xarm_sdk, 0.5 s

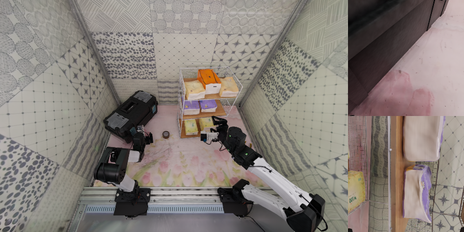R 314 -158 290, 93 28 -25, 23 8 97, 92. L 378 289 62, 88 6 -47, 9 -100 3, 93. Camera -119 76 892, 63 -1 -77, 0 -100 1
right.set_servo_cartesian([313.6, -158.2, 290.4, 104.3, 0.7, 107.1])
right.set_gripper_position(844)
left.set_servo_cartesian([377.8, 289.3, 61.8, 176.1, -61.7, 8.6])
left.set_gripper_position(850)

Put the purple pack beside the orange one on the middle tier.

right.set_servo_cartesian([301.8, -170.4, 309.9, 99.1, 0.2, 103.9])
right.set_gripper_position(848)
left.set_servo_cartesian([377.8, 289.4, 61.9, 176.1, -61.8, 8.6])
